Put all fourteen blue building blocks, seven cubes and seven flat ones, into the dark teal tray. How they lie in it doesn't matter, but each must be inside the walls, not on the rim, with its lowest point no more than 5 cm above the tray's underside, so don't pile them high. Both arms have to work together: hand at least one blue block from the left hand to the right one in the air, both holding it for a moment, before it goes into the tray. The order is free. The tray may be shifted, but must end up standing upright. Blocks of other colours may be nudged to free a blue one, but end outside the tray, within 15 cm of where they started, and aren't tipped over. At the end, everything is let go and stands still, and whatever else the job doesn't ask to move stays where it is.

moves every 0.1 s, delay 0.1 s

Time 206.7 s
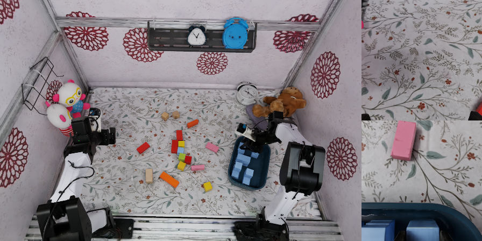C555 R571731377445581519535503593040 L415707383502565576600500498089

hold
hold
hold
R499483501500503499500
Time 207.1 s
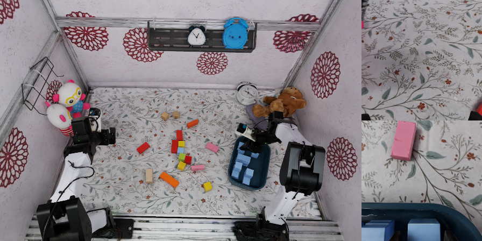C555 R571731378445581519535502593040 L415707383502565576600500498089

R499467501499506499500
R490452503497513497525
R482440507497519496525
R470449507496523494514
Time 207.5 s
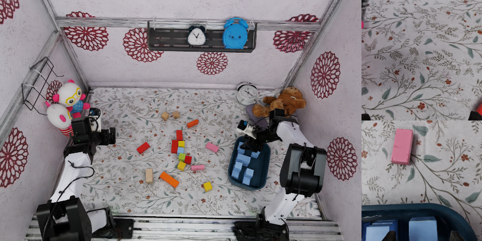C555 R570725378446582521542504591057 L415707383502565576600500498089

R463464506494525494500
R475481505494522495500
R477490510495524495500
R475491515497527494500
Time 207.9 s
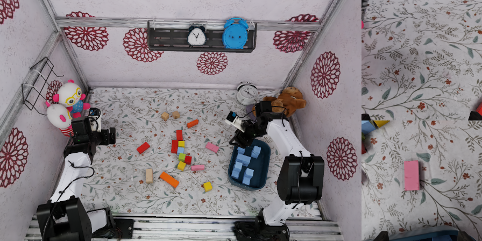C555 R557717378454586522558510581063 L415707383502565576600500498089

R468493518498529493500
R463495518499529494500
R466496522500531494500
R468499524500533494500
